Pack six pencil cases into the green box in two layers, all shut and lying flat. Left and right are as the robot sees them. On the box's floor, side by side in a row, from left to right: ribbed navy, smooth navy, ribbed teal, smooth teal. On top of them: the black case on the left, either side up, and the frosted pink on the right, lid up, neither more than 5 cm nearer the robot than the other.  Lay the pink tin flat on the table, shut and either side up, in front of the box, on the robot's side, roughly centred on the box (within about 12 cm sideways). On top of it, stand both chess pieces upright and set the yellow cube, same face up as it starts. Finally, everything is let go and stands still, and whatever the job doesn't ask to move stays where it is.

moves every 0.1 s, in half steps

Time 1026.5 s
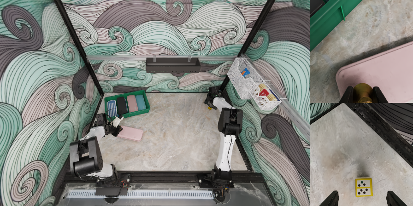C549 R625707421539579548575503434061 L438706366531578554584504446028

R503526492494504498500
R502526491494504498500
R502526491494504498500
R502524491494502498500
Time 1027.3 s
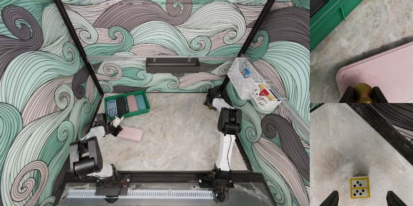C549 R626711420540580545574500433061 L438706367531578554584504446027

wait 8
R501502508500496500500 L502512501
R503506515500492500500 L500522503
R504512524500488500500 L500530503
R503516528502486501500 L501538498
R503524522502488501500 L502532494
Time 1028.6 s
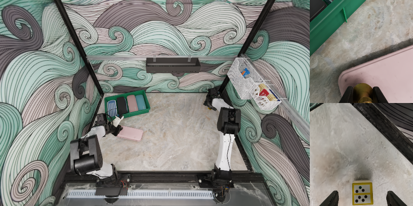C549 R627713422539580546576500435061 L438707368531577555584505446027

R500526516502490501500 L503528490
R497524513502492501500 L502522491
R495522509500494503500 L503522490
R495524503500494503500 L503522487
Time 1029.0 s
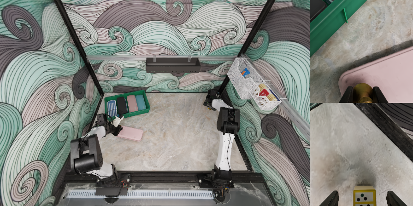C549 R627715423539579547577500436061 L438708369531577556584506446027

R494526498500494503500 L504522485
R494528495 L503520487
R494528495 L501512493
R494522498 L500504497
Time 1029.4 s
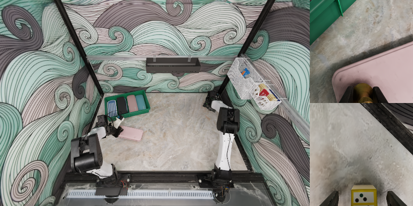C549 R627719423539579548577501436061 L438710367532578554584504446027

R494518501
R494516501
R494512501
R496512499
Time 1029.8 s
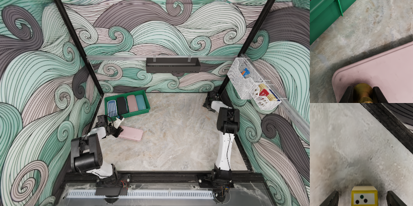C549 R627719423539579548577501436061 L438710367532578554584504446027

R494514498496496502500
R494514498496496502500
R495514496
R497508498
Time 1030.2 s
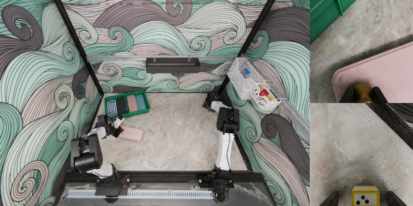C549 R626720423538579548578501437061 L438711367532578554584504446027

R498504499
hold
hold
hold
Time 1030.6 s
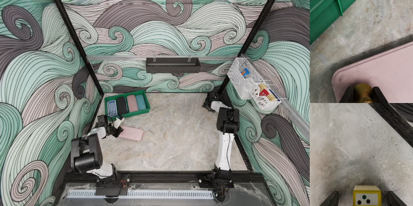C549 R626721423537579548578501438061 L438711367532578554584504446027

R501502498500500500460 L500500500500500500523
R500500497500500500460 L500498500500500500523
R501500498500500500460 L500500500500500500520
R501500498500500500473
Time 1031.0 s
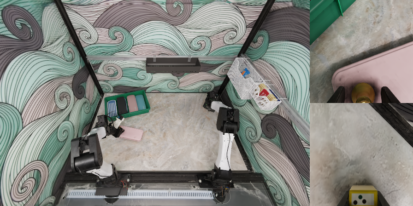C549 R626721423537579548578501438028 L438711367532578554584504446049

R501500498500500500473
R501500498500500500473
R500468500 L500470500
R497438500 L500442500
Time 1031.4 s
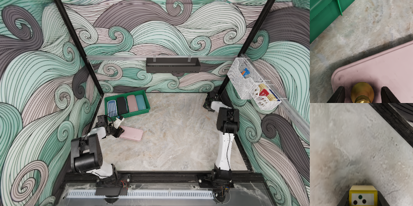C549 R626721423537580548578501438028 L438710366532578553584503446049

R469408491500492500490 L487404497500492500500
R441378484503484500490 L476378499503484500500
R421372481508478499490 L467402487501476498540
R402380482511474499490 L461440472495468496540
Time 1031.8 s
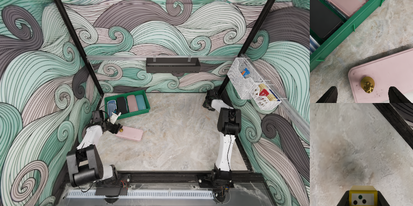C549 R620712419534581548582500443028 L435693367527575560587507451078

R398406481510472500490 L460472464491464495526
R431440487506480499490 L471488475491474495506
R437454484506482499490 L472488478494474498500
R432452483507480501490 L467490477495470496500
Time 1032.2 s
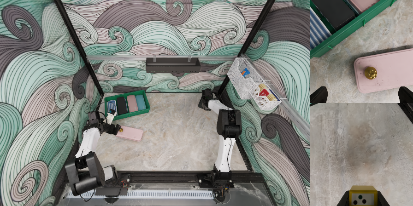C549 R608709415528582550588499452028 L431690363520576561593505463093

R416444478510478500490 L460486474497466498500
R430432496516480500490 L468490480498472499500
R426428501517480501490 L469494481498472499500
R426434498517480501490 L466496479497470498500
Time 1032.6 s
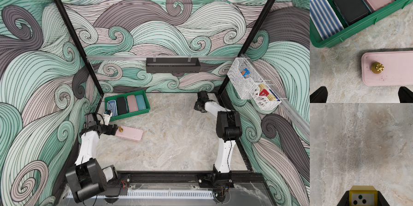C549 R598708411522583551592499462028 L426687360512576564597505476093

R416442488514476501490 L458494475497466498500
R432444495514482501490 L468492483498474499500
R427442496516480502490 L469494481498474499500
R425440495516480502490 L466496479498470499500
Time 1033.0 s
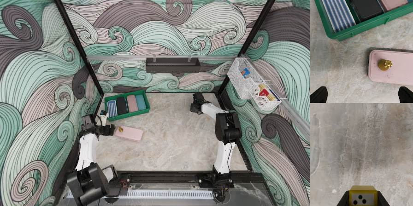C549 R588707407517583553596499471028 L422686358504576565599504489093

R414442486516476502490 L457494474498464499500
R428442495516482502490 L468494480500472500500
R425442495516480502490 L466494481500472500500
R427444493516480502490 L463494479498470499500
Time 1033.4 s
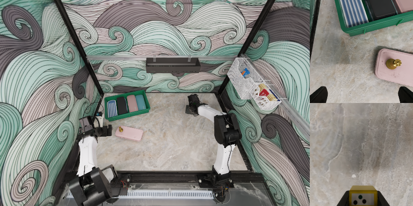C549 R578706404512583555598499480028 L418685355496575566600505501093

R415444485515476504490 L456492476498466499500
R431444491515482504490 L466494481500472500500
R427442493516482505490 L468492480500472500500
R423444491516480505490 L466492479501470498500
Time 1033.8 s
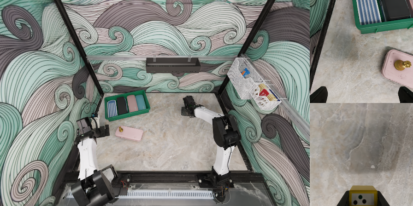C549 R566706401506583556600499491028 L412683352486575565599504516093

R414446484513478505490 L457490474501464498500
R427446489513482505490 L465494480500472500500
R427444489513480505490 L466494479500472500500
R426446488513480505490 L464492477500470500500
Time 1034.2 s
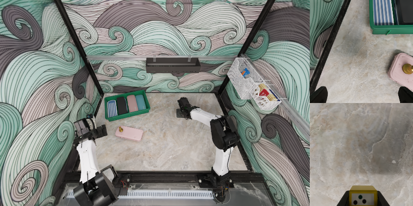C549 R556705398499583556600499502028 L407682350478574563595504530093

R414446481513476505490 L457490474500464500500
R427448486513482505490 L466492481500472500500
R425448485512480507490 L465490480500472500500
R425446485512480507490 L460486479502470501500
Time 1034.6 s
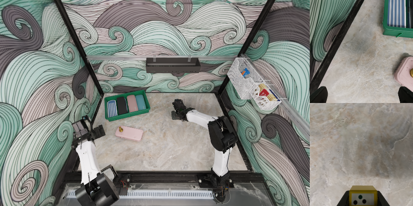C549 R545705394494583556599499512028 L403682347470575560591503542093

R412444482512478507490 L454480474503464502500
R426444488512482507490 L464480482502472504500
R421442487512480507490 L462476483502472504500
R419442490512480507490 L458474482502468504500
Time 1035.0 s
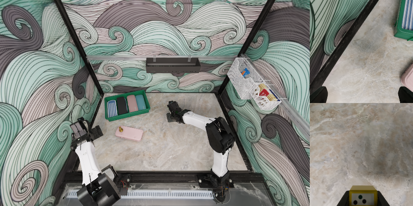C549 R535704390488582555597500522028 L399681344463575555585503553093

R407442486512478507490 L449470478503464505500
R425448489509482507490 L458470485505472507500
R423458485508480506490 L463472486503474505500
R424466484505480504490 L466472489505476504500
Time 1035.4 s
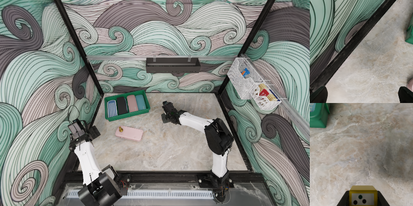C549 R524700387480580556595501532028 L395680341456575550578503563093

R412470479505478504490 L463470486505474504500
R424474484505482504490 L467472490503480505500
R423476478503480502490 L475476496503486505500
R422476480503480502490 L483480499502490504500
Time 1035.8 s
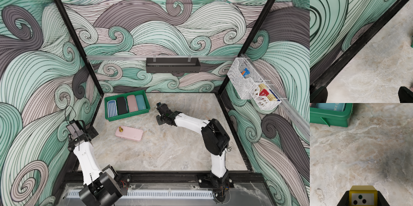C549 R514700384475580554591501540028 L392679339453574547573503568093

R409474477505476504490 L484480500502492504500
R426474481505480504490 L484480500502494504500
R424476477502480504490 L485480503502494504500
R422474480502480504490 L488484503502496504500
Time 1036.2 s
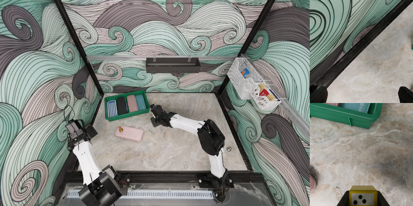C549 R503699380469580552586501550028 L391677340451574547571503570093

R407472476503476502490 L492492501
R426474478503480502490 L496498499
R425476472503478502490
R424478474502478501490
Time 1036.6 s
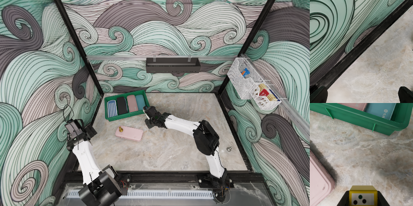C549 R493699377465580549581501558028 L390677339450573546570504571093

R410476473502476504490
R427476476502480504490
R426480468500480503490
R423480468502478501490
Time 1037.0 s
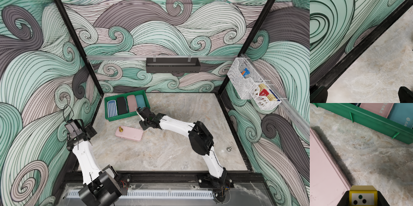C549 R481698374459580545575501567028 L390677339450573546570504571093

R411478471503476502490
R404484463502472504490
R405488459500472503490
R416490462502474501490
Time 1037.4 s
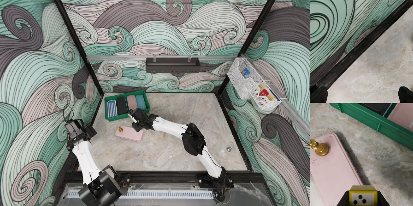C549 R469698371454579540567501574029 L390677339450573546570504571093

R421498464502476501490
R430504466500478500490
R439508470500482500490
R448504475499484502490
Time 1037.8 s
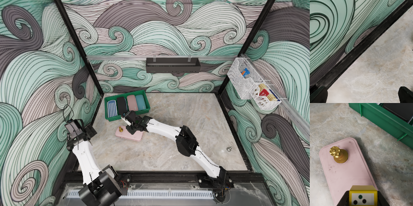C549 R457702367450579535558501581029 L390677339450573546570504571093

R466506479499488502490
R477504484500492503490
R481504488502494504490
R482506491502496504490
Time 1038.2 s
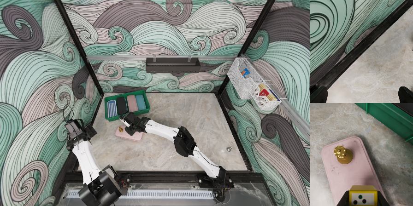C549 R455704366450580533556500583029 L390677339450573546570504571093

R480510490502496504490
R480510490502496504490
R480512490502496504490
R480510490502496504490
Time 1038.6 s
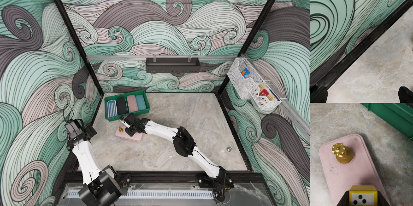C549 R455707366450580533556500583029 L390677339450573546570504571093

R480504490503496505490
R482498491502496507490
R482492491502496507490
R481486492502496507490
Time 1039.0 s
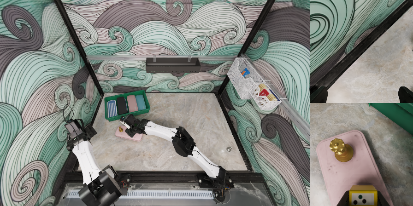C549 R455709366451581533556500583029 L390677339450573546570504571093

R479482494502496507490
R482482494502496507490
R484482495503498505490
R485484496503498505490
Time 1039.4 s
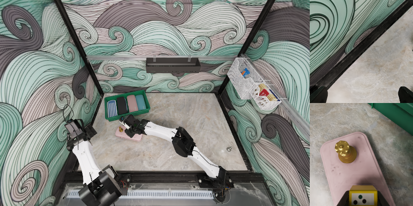C549 R454709365449580532554501584029 L390677339450573546570504571093

R490486500
R493488502
R499494504
R502498504
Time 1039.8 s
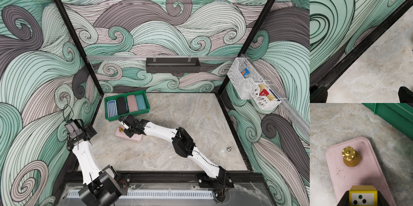C549 R452707364447578533554501584029 L390677339450573546570504571093

R503502502
R503502502
R503502502
R503502502
hold
R503510502
R505516504
R506522505
R508526503
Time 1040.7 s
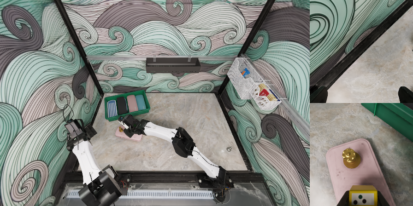C549 R452707365447578533554500584029 L390677339450573546570504571093

R509532502
R509530502
R506528502
R506524502
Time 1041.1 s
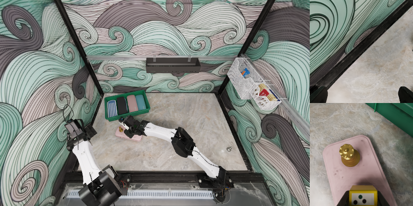C549 R452709365447578533554500584029 L390677339450573546570504571093

R506520502
R507520501
R507522501
R508520499
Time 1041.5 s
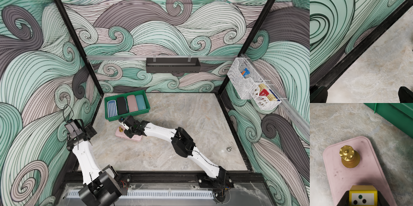C549 R452709365446577534554500584029 L390677339450573546570504571093

R510520500
R508518499
R507512501
hold
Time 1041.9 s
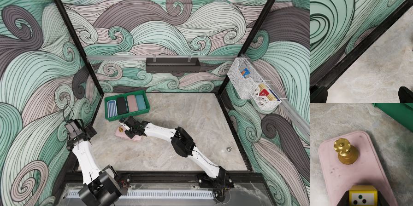C549 R453712365448579533554500584029 L390677339450573546570504571093

hold
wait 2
R500500500498500499523
R498500499498500499523
R498498499498500499520
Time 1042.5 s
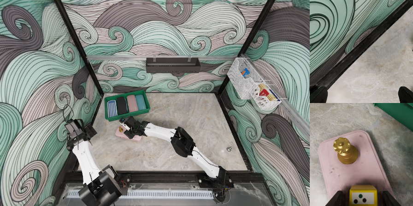C549 R453712365448579533554501584050 L390677339450573546570504571093

hold
R500494500
R500494500
R500468500
